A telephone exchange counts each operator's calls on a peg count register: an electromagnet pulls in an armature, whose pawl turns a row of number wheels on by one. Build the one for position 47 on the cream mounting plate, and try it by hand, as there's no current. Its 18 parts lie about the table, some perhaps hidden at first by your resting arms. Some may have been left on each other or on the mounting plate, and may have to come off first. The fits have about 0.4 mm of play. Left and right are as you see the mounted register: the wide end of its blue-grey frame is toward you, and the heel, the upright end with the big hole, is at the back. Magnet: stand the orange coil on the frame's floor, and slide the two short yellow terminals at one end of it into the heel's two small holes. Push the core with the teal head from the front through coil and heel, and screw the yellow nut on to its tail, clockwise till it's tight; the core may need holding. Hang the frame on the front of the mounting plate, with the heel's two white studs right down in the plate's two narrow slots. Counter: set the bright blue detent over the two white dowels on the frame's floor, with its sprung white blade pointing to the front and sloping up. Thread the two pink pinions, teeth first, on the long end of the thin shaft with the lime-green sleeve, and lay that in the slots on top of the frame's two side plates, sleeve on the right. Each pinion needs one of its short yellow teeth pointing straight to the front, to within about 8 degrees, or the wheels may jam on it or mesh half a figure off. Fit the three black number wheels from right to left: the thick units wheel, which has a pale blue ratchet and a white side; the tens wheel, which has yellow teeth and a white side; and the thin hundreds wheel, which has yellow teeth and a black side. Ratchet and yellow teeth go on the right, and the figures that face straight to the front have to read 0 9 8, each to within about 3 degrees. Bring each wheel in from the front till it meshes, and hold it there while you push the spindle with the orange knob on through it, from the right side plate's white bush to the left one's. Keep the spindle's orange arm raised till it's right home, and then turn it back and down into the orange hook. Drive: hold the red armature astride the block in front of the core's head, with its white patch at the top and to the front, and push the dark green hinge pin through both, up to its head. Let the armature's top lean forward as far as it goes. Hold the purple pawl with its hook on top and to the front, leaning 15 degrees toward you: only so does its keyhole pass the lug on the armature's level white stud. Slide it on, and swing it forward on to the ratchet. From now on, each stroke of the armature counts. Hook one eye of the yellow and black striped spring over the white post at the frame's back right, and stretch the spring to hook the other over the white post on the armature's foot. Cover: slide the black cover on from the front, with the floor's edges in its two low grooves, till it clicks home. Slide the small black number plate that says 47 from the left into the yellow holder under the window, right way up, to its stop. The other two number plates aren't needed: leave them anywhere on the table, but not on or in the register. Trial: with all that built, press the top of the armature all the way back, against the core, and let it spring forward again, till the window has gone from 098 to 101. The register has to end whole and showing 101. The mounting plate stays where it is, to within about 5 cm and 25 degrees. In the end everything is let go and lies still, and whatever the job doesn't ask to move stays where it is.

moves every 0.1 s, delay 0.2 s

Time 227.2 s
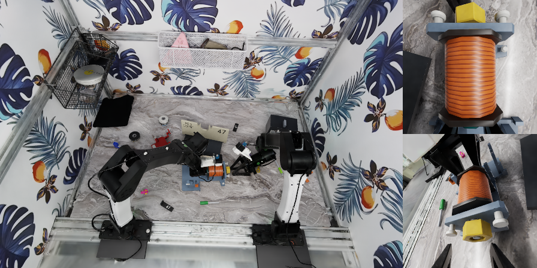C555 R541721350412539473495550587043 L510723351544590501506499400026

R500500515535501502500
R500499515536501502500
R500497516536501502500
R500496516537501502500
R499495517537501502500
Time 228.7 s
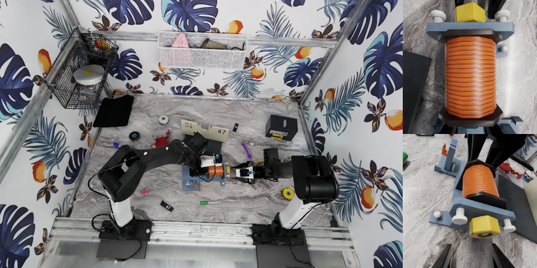C555 R541725350411542518496454589043 L510723351544590501506499400026

R498477516542499505500
R498477515541499505500
R498478513540499504500
R499480510539499504500
R499480508538499504500
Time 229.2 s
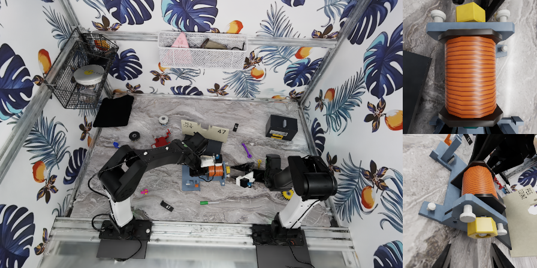C555 R541725351410532531497426567043 L510723351544590501506499400026

R500484507528500503500
R500488505517502501500
R501490506510503500500
R501491505507503500500
R501491505506503500500
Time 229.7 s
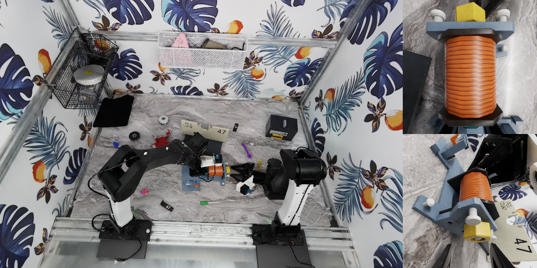C555 R540723352409521535498411546043 L510723351544590501506499400026

R501491504506503500500
R501492504506503501500
R501491504506502501500
R501492504505502501500
R500491504505501500500
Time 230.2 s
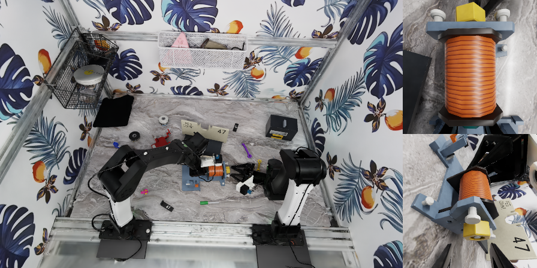C555 R541723352409520537498411546043 L510723351544590501506499400026

R500493503504501500500
R500495502503500500500
R500495502
R500496501
R500497501
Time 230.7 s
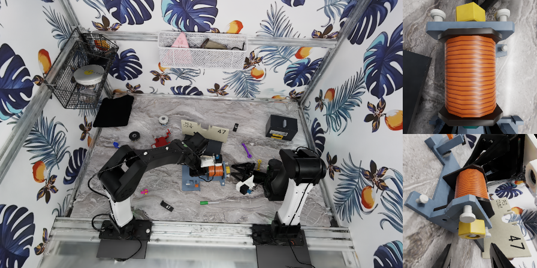C555 R541721353410519539499410543043 L510723351544590501506499400026

R500500500
hold
R499502499
hold
hold
R496502498496499500500
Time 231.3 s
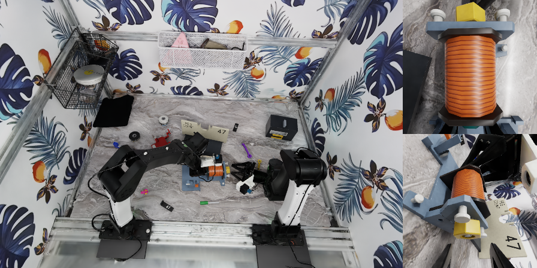C555 R541720353410519539499409541043 L510723351544590501506499400026

R493503496494498500500
R493502496494499500500
R492500498497499500500
R492498501
R492498501
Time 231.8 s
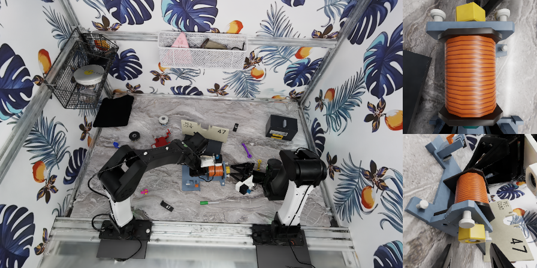C555 R539721352409520536498411546043 L510723351544590501506499400026

R492498502
R492498502
R492498502
R494498502
R497500501
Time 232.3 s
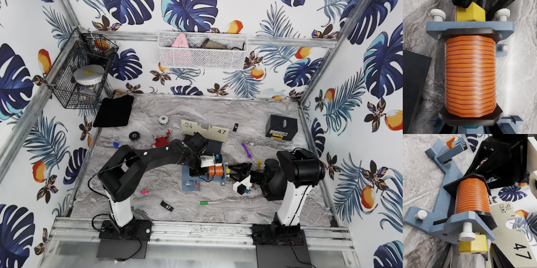C555 R536721352409521535498411546043 L510723351544590501506499400026

R498501501500501500492
R498501500500501500492
R498502500499501500484
R499502500499501500484
R499500500500500500484
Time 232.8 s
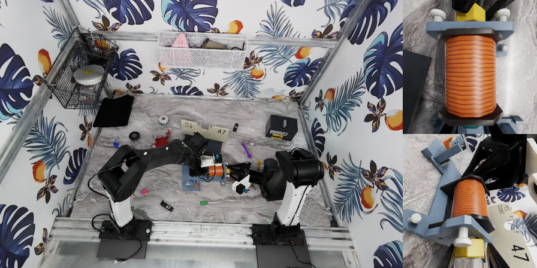C555 R536721352409521536498411546032 L510723351544590502506499400026

R499500500500500500484
R499500500500500500492
R499500500500500500492
R500500500500500500492
hold
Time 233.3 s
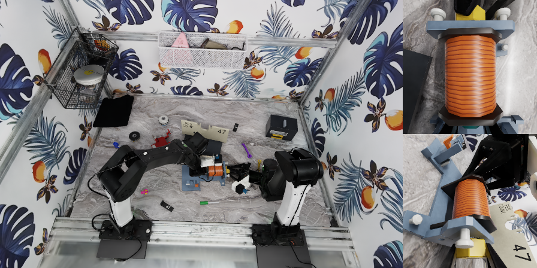C555 R536721352409521536498411547032 L510723351543590502506499400026

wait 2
R500502499496500500490
R500504498491500499490
R500505497486500499490
R500507496482500498490
R500507496478500498490
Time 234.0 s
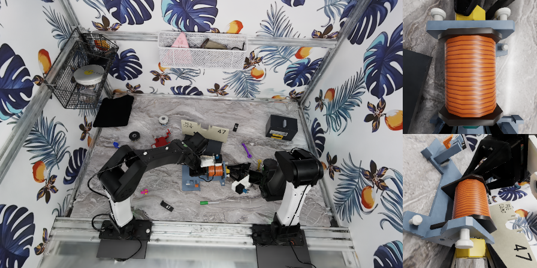C555 R536721352409522536498413549032 L510723351543590502506499400026

R500507495475499498490
R500507495472499498490
R500507494469499497490
R501506493468500497490
R501506492467500497490 L501500499
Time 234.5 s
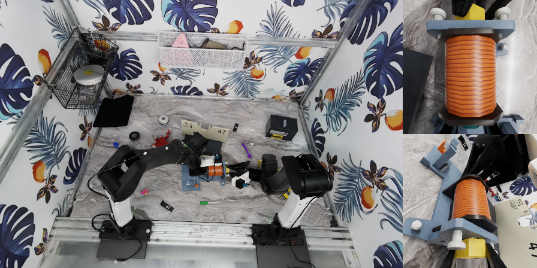C555 R535721353409530529497426567032 L510723352543590502507499400026

R502506491467501497490 L502500498
R502505491467500497490 L502500498
R502505490466501497490 L502500498
R502504490466501497490 L502500498
R503504489466501496490 L502500498
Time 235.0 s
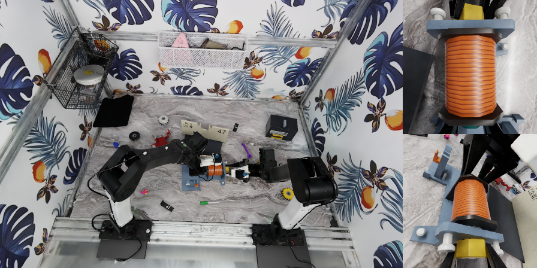C555 R535721353410539518496451587032 L509723352543590502507499400026

R503504489466501497490 L502500498
R503503489466500497490 L502500498
R503503489466500497490 L502500498
R503503489466500497490 L502500499
R503502489467501497490 L502500499
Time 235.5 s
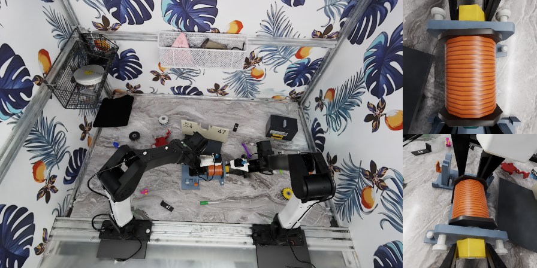C555 R535721353411545503495484599032 L509723352543590502507499400026

R503502488468501497490 L502500499
R503501488468501497490 L502500499
R504501488466501497490 L502500499
R504501488466501497490
R504500488466501497490
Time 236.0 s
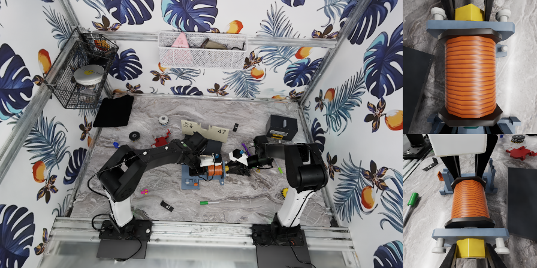C555 R535721353412545488495516599032 L509723352543590502507499400026

R503500489467500497490
R503500489467500497490
R503499489467500497490
R503499489468500497490
R503499489468500497490
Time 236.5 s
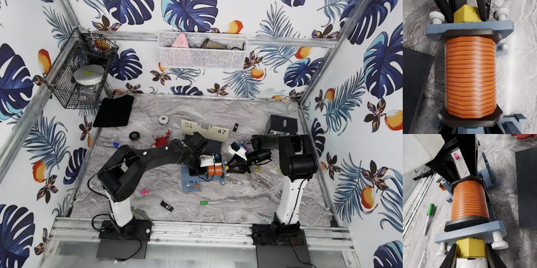C555 R535720353412540474496549587032 L510723352543590502507499400026

R503500490469500497490
R503501492470500497490
R503501492477500498490
R503500492484500499490
R503501492491499499490
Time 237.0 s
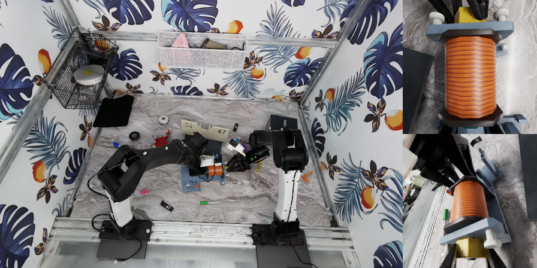C555 R535721353413531463497573568032 L510723352543590502506499400026

R503501493493499499490
R502501493494499500490
R502501494494499500490
R502501495495499500490
R502501496 L499500503
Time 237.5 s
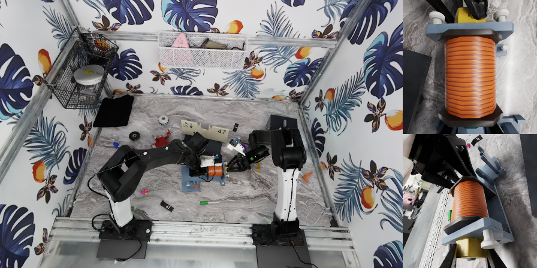C555 R535720352413529461498577563032 L510723351543590501506498400026

R501501497 L499500503
R501501498 L499500504
R501501498 L499500504
R501501498 L499500504
L499500504
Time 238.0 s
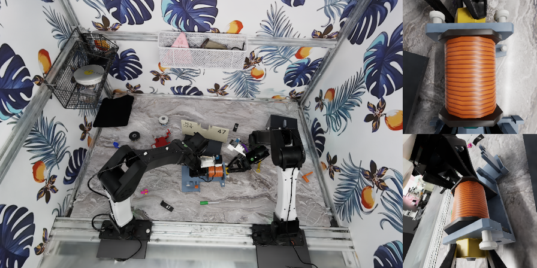C555 R535720352413528460497579562032 L510723350544590500505498400026

R501500498500500499514 L499500504
R501500498500500499513 L499500504
R506500499500500500509 L499500504
R510497503 L497500503
R513497505505501502500 L496500503
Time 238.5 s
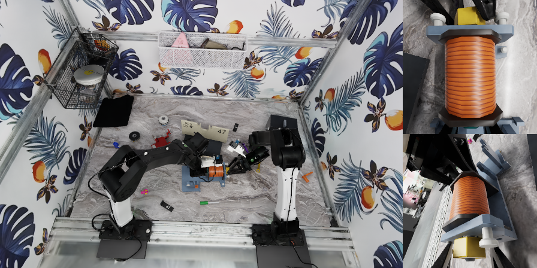C555 R536722350414529459497578562043 L511723350544590500505498400026

R514497506509501502500 L496500503
R509496508516502503500 L496500502
R505495508522503504500 L497500501
R502493508528503504500 L497500500
R501489512531503505500 L497500500
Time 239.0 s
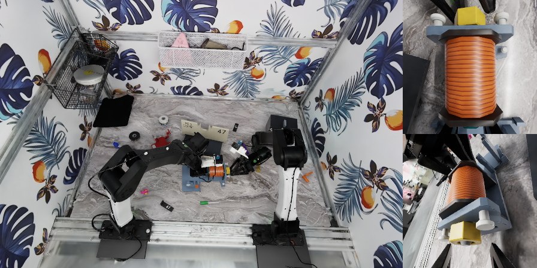C555 R539724349415533460496572569043 L511723351545590501505499400026

R500486516534503505500 L497500500
R500486518535503506500 L497500500
R500487516534503506500 L498500500
R500487517534503506500 L498500500
R499487518535502506500 L498500500
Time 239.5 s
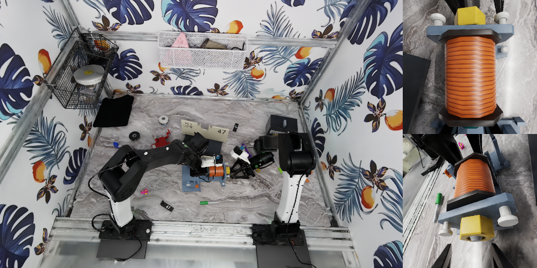C555 R540725348414543472494547588043 L511723351544590501505499400026

R499486520536502506500 L498500500
R499485520536502507500 L498500500
R499485519535502507500 L498500500
R499483519535502507500 L498500499
R499482519536502507500 L498500499
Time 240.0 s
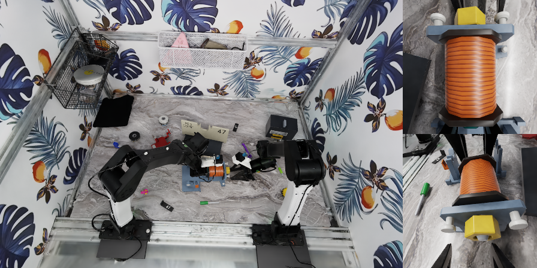C555 R540726348413548487493515599043 L511723351544590501505499400026

R498480520537502507500 L498500499
R498480520537501507500
R498479520537501508500
R498479520536501508500
R498477519537500508500
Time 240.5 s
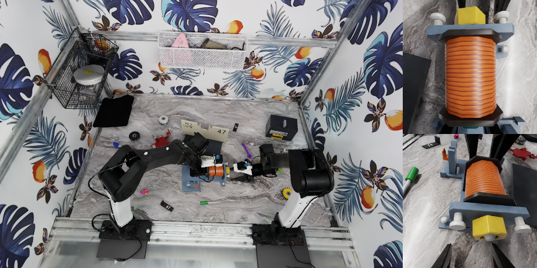C555 R540726349413548504494481598043 L511723351544590501505499400026

R498475520538500508500
R498473520538500508500
R498472518539499508500
R498471518539499508500
R498470518540498508500
